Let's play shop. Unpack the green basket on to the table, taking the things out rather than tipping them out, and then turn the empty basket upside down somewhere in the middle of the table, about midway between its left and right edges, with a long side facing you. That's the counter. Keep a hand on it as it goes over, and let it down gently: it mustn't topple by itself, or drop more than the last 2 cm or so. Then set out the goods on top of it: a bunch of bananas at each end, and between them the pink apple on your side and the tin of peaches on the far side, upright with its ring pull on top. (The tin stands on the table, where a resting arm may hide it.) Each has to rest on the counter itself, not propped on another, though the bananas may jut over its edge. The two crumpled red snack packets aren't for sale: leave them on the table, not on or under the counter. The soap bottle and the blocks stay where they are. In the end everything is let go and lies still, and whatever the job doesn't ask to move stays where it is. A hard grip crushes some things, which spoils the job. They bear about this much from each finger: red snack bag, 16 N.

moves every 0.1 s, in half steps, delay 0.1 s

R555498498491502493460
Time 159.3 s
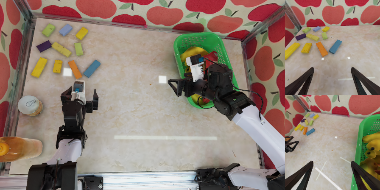C572 R565666314449569552584528546089 L473692307504546589600501496090

R609498495479506488460
R654492494474506483474
R662476491474504481494
R651474485472498483500
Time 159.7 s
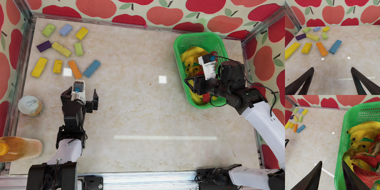C572 R584668316458577548590526536045 L473692307504546589600501496090

R643486484468494482500
R642506490462492481500
R644524495458492481500
R641528496458492483500
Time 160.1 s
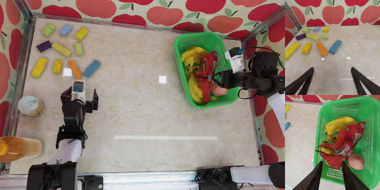C572 R611664319469587539594521528044 L473692307504546589600501496090

R643522499460494483500
R637518498462496483500
R631516495462496481500
R594514485467494486500
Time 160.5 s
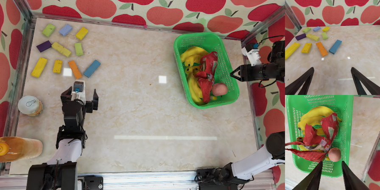C572 R636667324478594525596517522044 L473692307504546589600501496090

R563512479471494491500
R526508469478494497500
R505502474486494500500
R495500477490494501500
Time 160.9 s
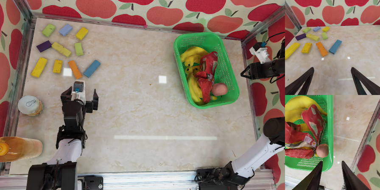C572 R648669325483597515597513520044 L473692307504546589600501496090

R496500485492496501500
R495498487494496501500
R497498492
R497500494
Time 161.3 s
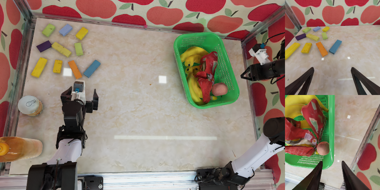C572 R648669323483598513597514521044 L473692307504546589600501496090

R498502498
hold
hold
hold
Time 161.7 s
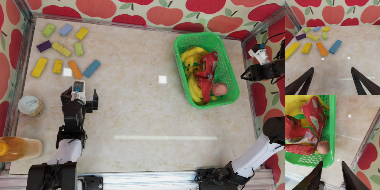C572 R648669322483598511596515522044 L473692307504546589600501496090

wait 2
R497526506
R497554512502502500500
R495580511
R492578515506504499500
